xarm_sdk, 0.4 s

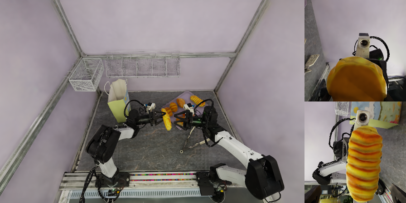R 267 -78 266, 20 97 -11, 11 -13 -98, 97. L 305 -8 245, 12 -99 9, -6 9 99, 55. Camera -114 68 900, 64 -1 -77, -2 -100 0
right.set_servo_cartesian([267.4, -78.2, 266.2, -96.2, -7.9, -10.8])
right.set_gripper_position(846)
left.set_servo_cartesian([305.5, -7.6, 244.6, 84.7, -2.9, 7.1])
left.set_gripper_position(478)

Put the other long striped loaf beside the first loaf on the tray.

right.set_gripper_position(848)
left.set_servo_cartesian([301.8, -5.4, 261.9, 82.4, -6.6, 7.4])
left.set_gripper_position(259)
